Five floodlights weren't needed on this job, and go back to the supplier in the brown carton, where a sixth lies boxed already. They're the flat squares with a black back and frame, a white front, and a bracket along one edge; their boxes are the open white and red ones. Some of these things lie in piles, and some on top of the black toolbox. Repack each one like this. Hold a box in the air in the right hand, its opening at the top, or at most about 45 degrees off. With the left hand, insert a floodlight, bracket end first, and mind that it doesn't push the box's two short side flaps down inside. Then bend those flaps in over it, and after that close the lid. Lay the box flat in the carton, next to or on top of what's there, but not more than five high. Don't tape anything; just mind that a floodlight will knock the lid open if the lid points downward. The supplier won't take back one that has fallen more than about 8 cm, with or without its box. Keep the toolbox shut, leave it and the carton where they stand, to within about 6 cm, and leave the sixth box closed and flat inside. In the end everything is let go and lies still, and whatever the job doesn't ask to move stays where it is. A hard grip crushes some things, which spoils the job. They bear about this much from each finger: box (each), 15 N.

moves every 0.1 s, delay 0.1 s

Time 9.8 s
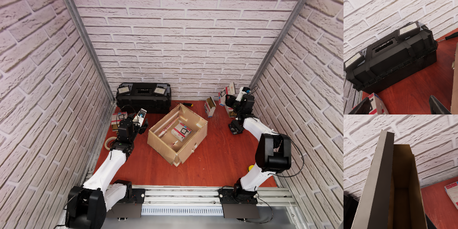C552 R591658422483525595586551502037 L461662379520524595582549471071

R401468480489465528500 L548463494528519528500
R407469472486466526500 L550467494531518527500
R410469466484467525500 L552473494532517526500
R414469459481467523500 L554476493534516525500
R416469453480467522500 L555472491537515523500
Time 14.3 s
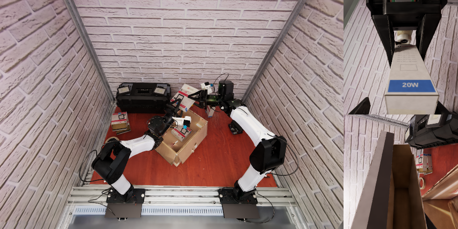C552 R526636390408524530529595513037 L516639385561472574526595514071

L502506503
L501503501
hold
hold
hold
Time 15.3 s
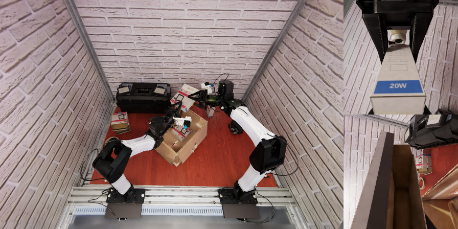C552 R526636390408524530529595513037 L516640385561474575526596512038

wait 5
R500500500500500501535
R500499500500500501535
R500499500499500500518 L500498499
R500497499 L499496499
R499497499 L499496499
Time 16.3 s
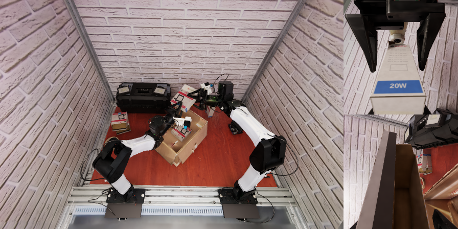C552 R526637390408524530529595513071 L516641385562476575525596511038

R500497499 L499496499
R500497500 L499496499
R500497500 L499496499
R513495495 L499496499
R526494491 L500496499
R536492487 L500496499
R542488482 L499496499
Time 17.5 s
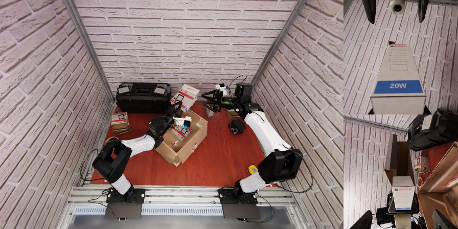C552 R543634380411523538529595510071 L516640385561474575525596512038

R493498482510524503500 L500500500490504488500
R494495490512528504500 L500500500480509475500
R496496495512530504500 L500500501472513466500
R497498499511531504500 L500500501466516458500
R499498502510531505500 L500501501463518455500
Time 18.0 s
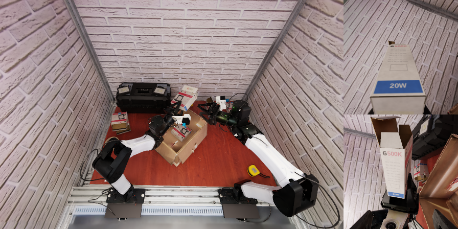C552 R536636368421517559529595512071 L516640385561474575551585488038

R500498505510531505500 L500501501461518453500
R501499506509531505500 L500501500461519452500
R501499505509531505500 L501501500460519452500
R502499504509531505500 L500502501460519452500
R503499504509532505500 L500502501460519452500
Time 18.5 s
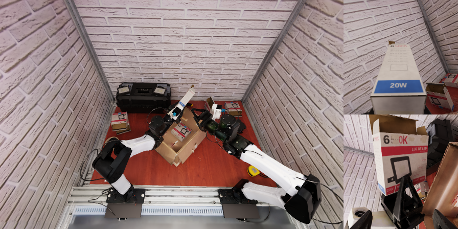C552 R528638365439509579531594512071 L516640385561473574579529446038

R502500504509532505500 L500503501460519452500
R507502507506526504500 L501502501460519452500
R514503508504519503500 L501503501460519452500
R518500508504513502500 L501503501460519453500
R514500506503509501500 L500503501460519453500
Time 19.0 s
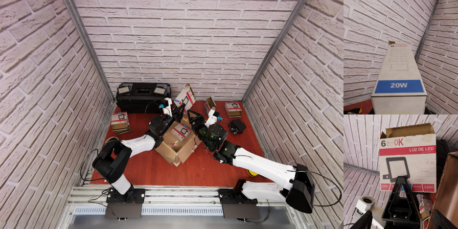C552 R526637365458501591529595512071 L517640385561472575556448435038

R510503504502506500500 L500503501460519453500
R508505503501505499500 L500503501460519453500
R506505502501503499500 L501503501460519453500
R504503502 L501503501460519453500
R502501501 L501503501465516459500
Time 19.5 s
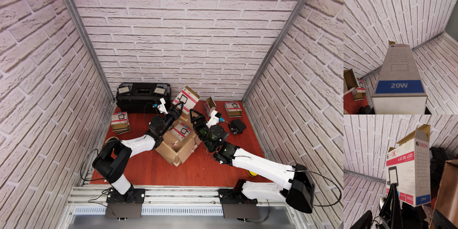C552 R528638366462500593530595512071 L517640385560472575506408461038

L501503501470514465500
L500503501480509477500
L500503501488505487500
L500503501493502494500
L500503501496501498500
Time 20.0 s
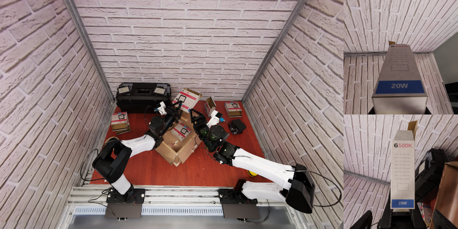C552 R528638366463499593530595513071 L517640385560473575474405486038

L500503502
L500504502
L501504501
L501504501
L501504501
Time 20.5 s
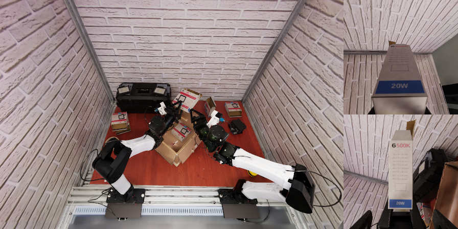C552 R528638366463499593530595513071 L517640385560473575472405488038

L500502501
hold
hold
hold
hold
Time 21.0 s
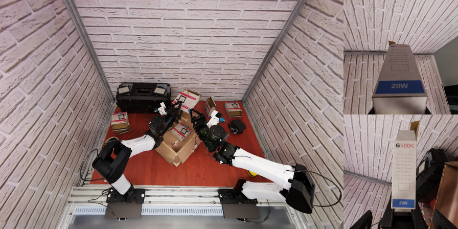C552 R528638366463499593530595513071 L517641385561474575473404489038

hold
R497500510498501500500
R494500520496502501500
R490500529496501501500
R486497531497500502500
R488496520498498502500
R487494517499498503500
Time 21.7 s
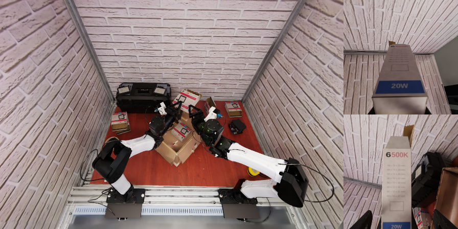C552 R527640376466503594531595508071 L517640385560474575474404488038

R488493516500497503500
R488493518500498503500
R490494513
R490492511501498503500
R491490510502498503500
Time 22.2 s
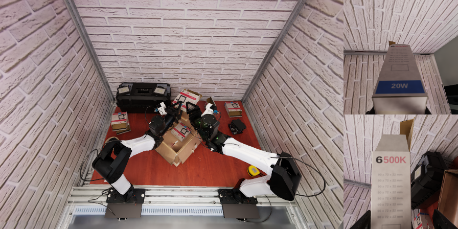C552 R525641380465505594531595507071 L517640385560474575474404488038

R491490512502499503500
R491490511502499503500
R491489511502499503500
R492488511502499503500
R493489510502499503500
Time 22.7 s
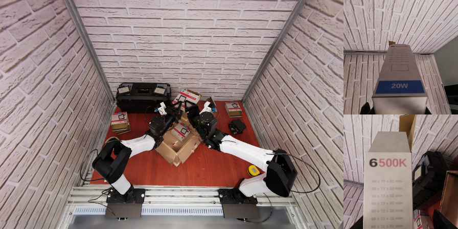C552 R523641384465505594531595506071 L517640385560474575474404488038

R493490507502498503477
R494491504502498503477
R494491503502499503487
R495494503
R496494503
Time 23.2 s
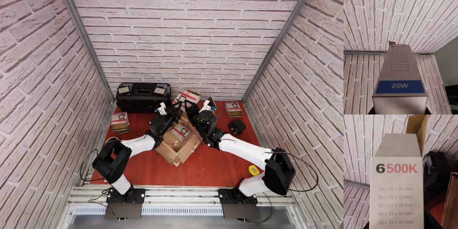C552 R522640385465504593530595507048 L517641385561475575474404489038

R496494502
R498494501
R498495500
R499497500
hold
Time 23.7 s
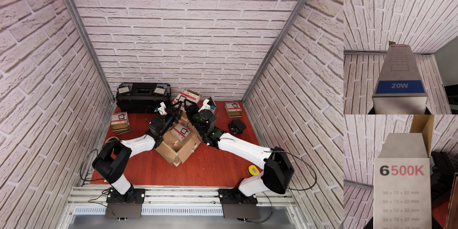C552 R522638386465503593529595508048 L517640385561474575474404488038

hold
hold
hold
R500500500500500500487
R500500500500500500487
R500500500500500500493
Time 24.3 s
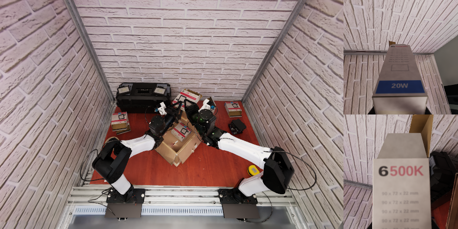C552 R522638386464502593528595508037 L517640385561474575474404488038

hold
hold
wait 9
L500501500500500500524
L500500500500500500524
L500501500500500500514
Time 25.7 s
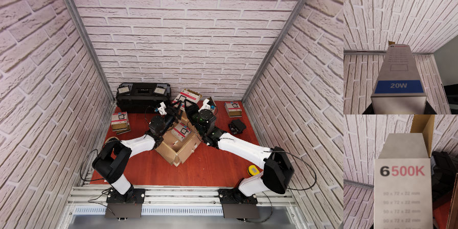C552 R522638386464502593528595508037 L517640385560474575473404488060

L500502501
L500502501
L501502500
L501502500
L501502501
L492506492
L485510482
L479514473
L477516470
L476516471
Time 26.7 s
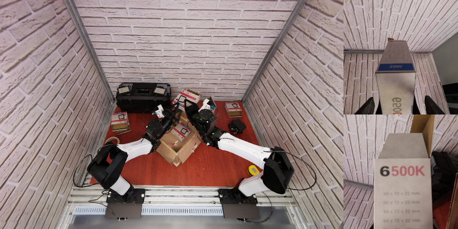C552 R522638386464502593528595508037 L512641378560473575473405487060

L476517472
L475513489499496505532
L475510505500493509533
R499498492503495498500 L464509526499487519518
R498494484506491496500 L455514539497482529500
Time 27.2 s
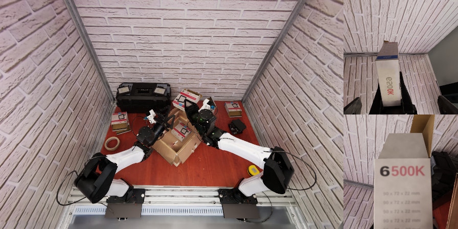C552 R521638386464502593529595508037 L500641374555473579478404482092

R497487467513482493500 L449513547495479535500
R497475453520475492500 L448514548494480538500
R497463444526470492500 L448521549489481541500
R495458442530468491500 L447527550486482542500
R492461440531466490500 L446531552483483543500
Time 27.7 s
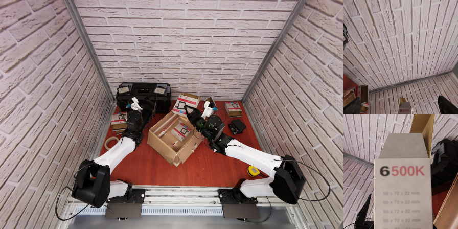C552 R521635371441494580533589531037 L475634394533489594521404481092

R491467438530465488500 L445537553479484543500
R490474436530465488500 L442539553476486542500
R491478433529465487500 L440538552474487541500
R491488432529464487500 L437539550473489540500
R493496432528464486500 L436543549471490539500
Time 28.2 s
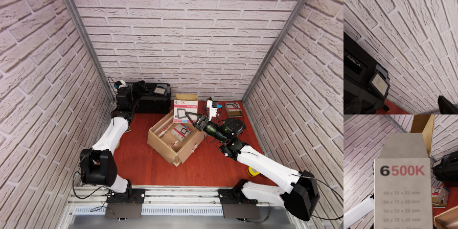C552 R519623351413481546522568570037 L451634417511515598564423504092

R494515433527465486500 L436552546469491538500
R495531433527465485500 L437559544467491536500
R497553440524469487500 L440572540466493533500
R499565448522472489500 L442580536466494531500
R501574458519478493500 L451580526469496525500
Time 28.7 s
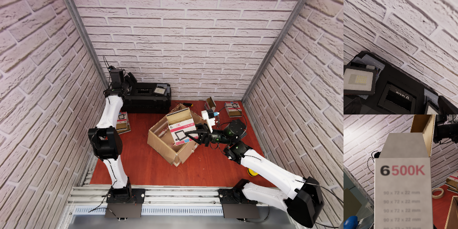C552 R517637330400491504499546589037 L427643438488539591586459529092

R501572465518482496500 L459573518472497521500
R501571470517484499500 L475554506479499514500
R502568472517486500500 L487536500485500509500
R502554474517487502500 L494526495489500505500
R502540477517489504500 L495521497492500503500
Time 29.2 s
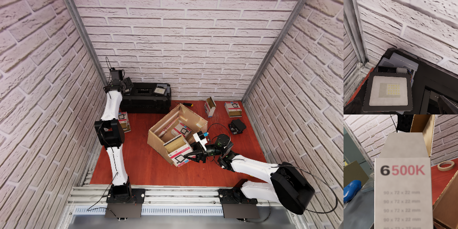C552 R517671320401502485487539591037 L417656443478552582591480537092

R502516483515492506500 L496522498493499502500
R503501488512495506500 L497523498493499501500
R503492490510496506500 L497521499494499500500
R503494492507497504500 L498519500495500500500
R503497492505497502500 L498512500497500500500
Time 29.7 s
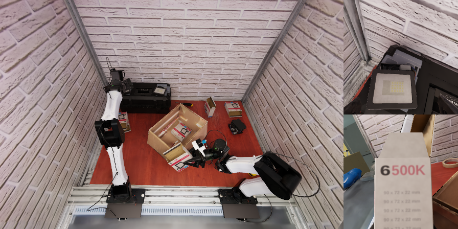C552 R517675318402500480481529594037 L417660442477556580591483538092

R502499493503498501500 L498504499
R502499494 L499499499
R502500495
R501500498
hold
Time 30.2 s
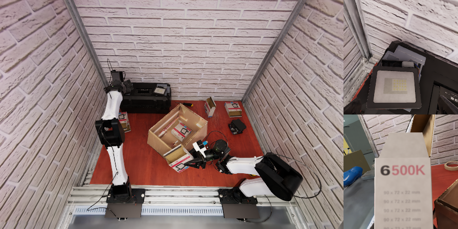C552 R518675316402500479479526594037 L416662442477557579591484538092

hold
L500496500
L500495501
L500494501
L500494501
L500495501
L500495501
L500495500
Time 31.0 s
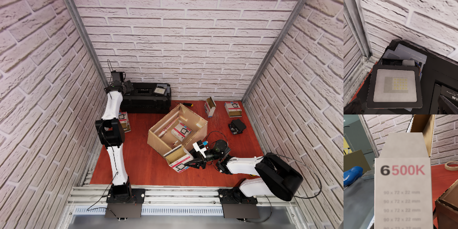C552 R518675316402500478479526594037 L416663442477558579591484538092

L500496500
L500496500
L500497499
L500497499
L500497499
L500497499
L501497499
L500503500
L498508500
L497514500
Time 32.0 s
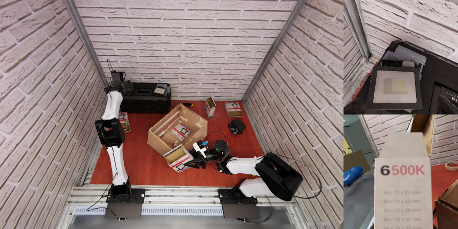C552 R518675316402500478479526594037 L416663442477557579591484538092

L497516501
L497513502
L499509503
L499505503
L501501503
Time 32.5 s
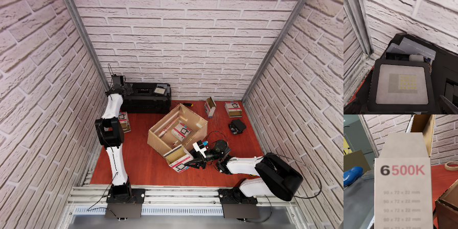C552 R518675316402500478479526594037 L414670442476558578591484539092

L501501502
L500502502
L500506501
L500507501
L501504501
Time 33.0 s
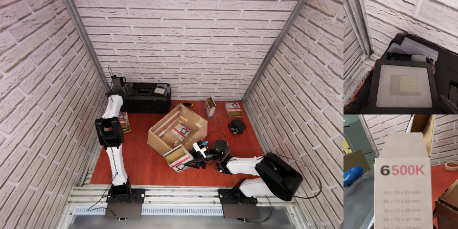C552 R518675316402500478479526594037 L414672443476557578590484540092

L502501501
L502500501
L502501501
L502501500
L502501500
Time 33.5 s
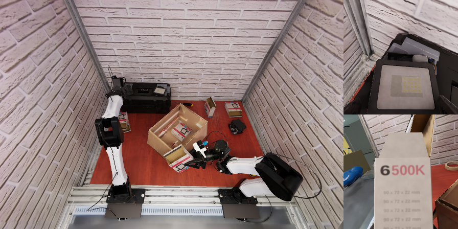C552 R518675316402500478479526594037 L413672443476557579590484539092

L502501500
hold
L504501501
L506501502
L508501502
L509501503
L507501503
L506501503
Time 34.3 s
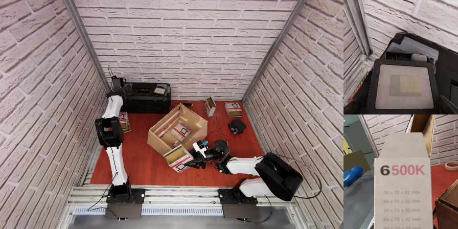C552 R518675316402500478479526594037 L414672443477557579591484538092

L505501503
L504501502
L504501502
L504501502
L503501502
L501501502
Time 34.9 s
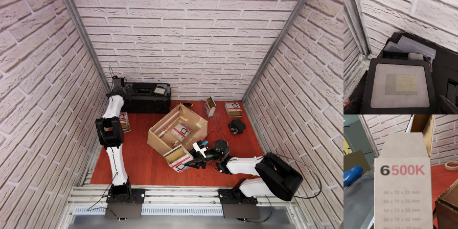C552 R518675316402500478479526594037 L416672443478557579591484537092

hold
L499501501
L499505500
L500507500
L500508500
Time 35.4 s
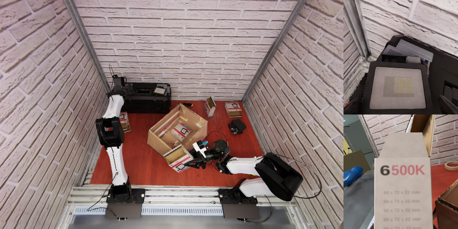C552 R518675316402500478479526594037 L415671444477555580591484538092

L500507500
L500507500
L500506500
L500505500
L500503500
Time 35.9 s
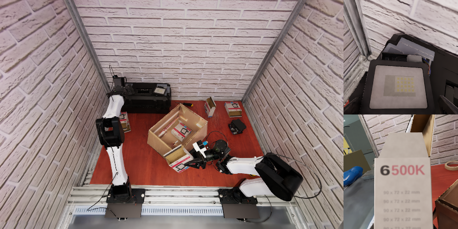C552 R518675316402500478479526594037 L415672444477557579591484539092

hold
hold
L501502501499501502500
L501504501498501505500
L501506501497500507500
L501507500496500509500
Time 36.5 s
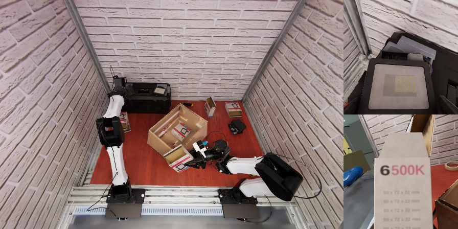C552 R518675316402500478479526594037 L416673444475557578591486539092

L500507500496501511500
L500508500495501511500
L499508500495501511500
L499506500496501508500
L499503499498501506500
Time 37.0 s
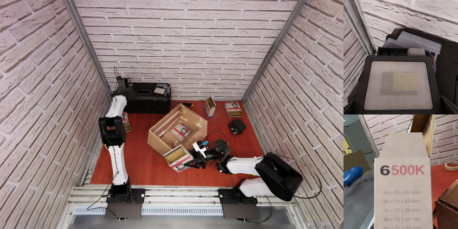C552 R518675316402500478479526594037 L416677444470558575592497539092

L499499499499501504500
L499498500500501503500
hold
hold
hold
